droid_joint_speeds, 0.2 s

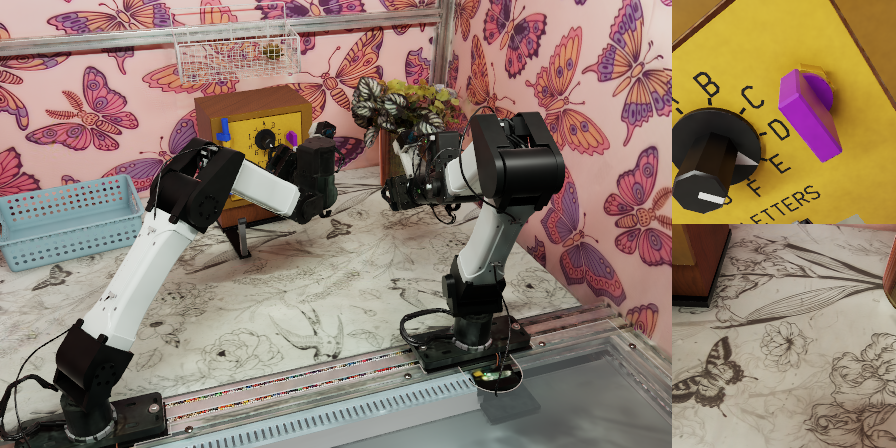R joints -9 68 23 16 -17 -9, 346 -309 136, 88 15 -45, 17 -99 0, 59. L joints -56 139 100 35 -63 32, 462 -103 184, 99 13 -3, 9 -80 -59, 76. Camera -685 148 715, 82 -26 -51, -30 -95 0

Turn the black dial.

[0.00, 0.00, 0.00, 0.00, 0.00, 0.00, 0.36, 0.02, -0.07, -0.12, 0.07, 0.04, 0.35, 0.18]
